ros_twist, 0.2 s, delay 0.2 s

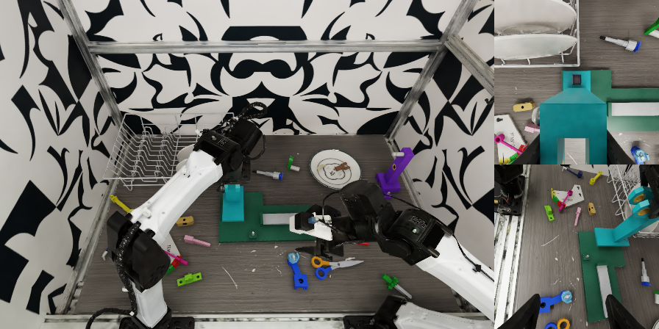R 163 -66 264, 23 70 -67, 97 -8 24, 64. L 355 105 238, 43 1 -90, 2 -100 0, 46. Camera -125 73 887, 63 -2 -78, -1 -100 1

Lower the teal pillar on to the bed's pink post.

right_twist: {linear: {x: 0.000, y: 0.000, z: 0.000}, angular: {x: 0.00, y: 0.00, z: 0.00}}
right_gripper: {position: 0.064}
left_twist: {linear: {x: -0.001, y: 0.000, z: -0.027}, angular: {x: 0.00, y: 0.00, z: 0.00}}
left_gripper: {position: 0.032}
